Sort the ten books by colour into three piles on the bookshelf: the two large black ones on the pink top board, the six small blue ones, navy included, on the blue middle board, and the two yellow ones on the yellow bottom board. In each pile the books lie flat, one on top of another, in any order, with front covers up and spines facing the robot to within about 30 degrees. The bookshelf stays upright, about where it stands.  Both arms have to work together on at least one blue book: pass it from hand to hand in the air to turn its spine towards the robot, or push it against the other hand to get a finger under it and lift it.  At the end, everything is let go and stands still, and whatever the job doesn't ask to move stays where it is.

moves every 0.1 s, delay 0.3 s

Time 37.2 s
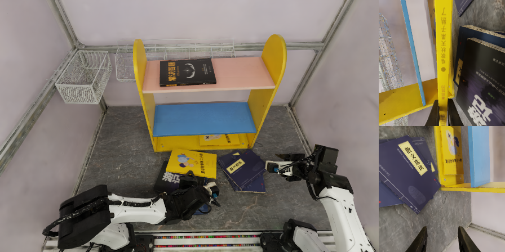C550 R587674352462564567505430571039 L502687344514537592492593464009

hold
L514499516502498498491
L528498532504497496491
L542501551506494497491
L547504561507494498491
L550505566509494499491
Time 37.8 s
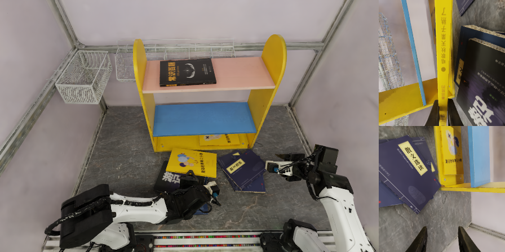C550 R587674352462564567505430571039 L505688347512536592493593464009

L549507567510495499491
L547507567511496500491
L546507567513496501491
L543510563513497501491
L540513558513497501491
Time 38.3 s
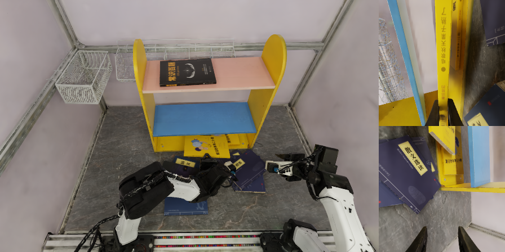C550 R587674352462564567505430571039 L524694374502528596496596472009

L532513539509499501491
L526512523506500500491
L515511511502501500491
L509511508500501499491
L504511504
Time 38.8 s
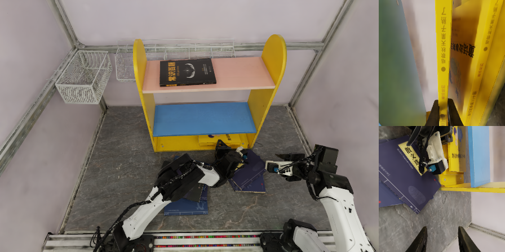C550 R587674352462564567505430571039 L539701395496515599496599485009

L503510502
L502509501
L502509501
L502509501
L502509501
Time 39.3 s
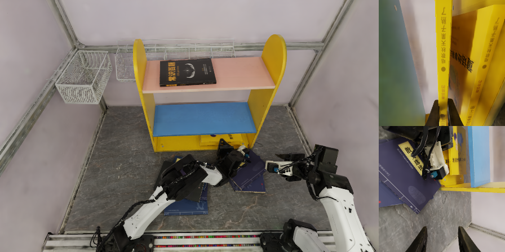C550 R587674352462564567505430571039 L541702396496514599497599486009

L502508501
L502506501
L502503502
L502502501
L502502501
L502502500
hold
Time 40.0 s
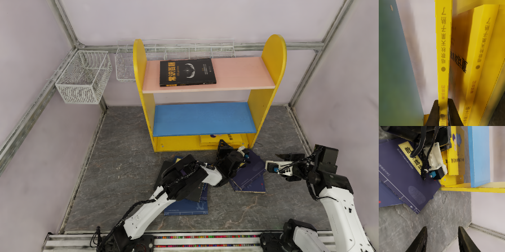C550 R587674352462564567505430571039 L541703396497515599498599485009

hold
R500500500500500500519 L498511498490501503528
R500500500500500500519 L496520496481501504528
R500500500500500500510 L495520496476501504521
L493518495474501504500
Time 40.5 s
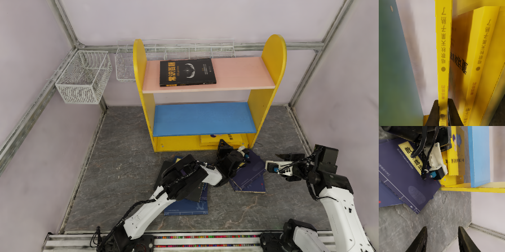C550 R587674352462564567505430571048 L541704397497516599498599484015

L492520493472501505500
L490522491471501505500
R498503501495504510500 L490517493473500503500
R497505501490507520500 L490512495476499501500
R499511503483513529500 L494510483480501501500
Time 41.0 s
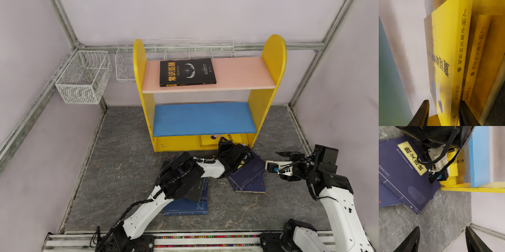C550 R587674352462564567505430571058 L542705399497536593501593464036

R502516504478517534500 L497509471484502501500
R503517505475519536500 L488504457484508502500
R504514505475520537500 L475499448481513504500
R504511505474521537500 L453488445480516505500
R504509506474522536500 L441470455482517502500
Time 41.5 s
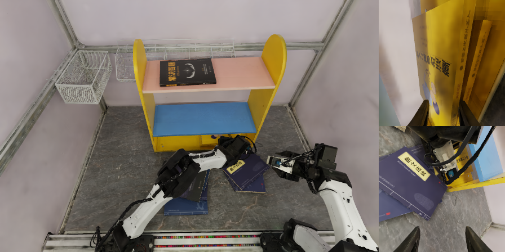C550 R588681354454566559534451581058 L542706397500553585505585447036

R504509506473522536500 L431462462485516500500
R504511505471523536500 L424463470487515499500
R504511505470523535500 L423472468488515500500
R504511505469524535500 L426481462488517501500
R504511504467524534500 L428486458489517501500
